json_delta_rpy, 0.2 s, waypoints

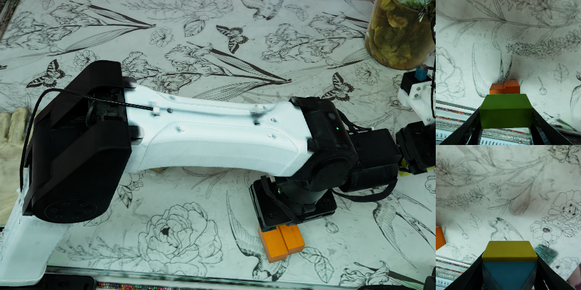R 221 -284 114, 19 5 -98, 30 -95 0, 59. L 136 -77 76, 16 4 -99, 31 -95 2, 60. Camera -158 12 701, 55 3 -83, 6 -100 1

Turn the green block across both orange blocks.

{"right": {"position": {"x": -0.6, "y": 0.7, "z": -0.1}, "rotation": {"roll": 0.0, "pitch": 0.0, "yaw": 0.3}, "grip": 0.20}, "left": {"position": {"x": 1.3, "y": 4.5, "z": 4.6}, "rotation": {"roll": 1.5, "pitch": -1.5, "yaw": 0.4}, "grip": 0.21}}
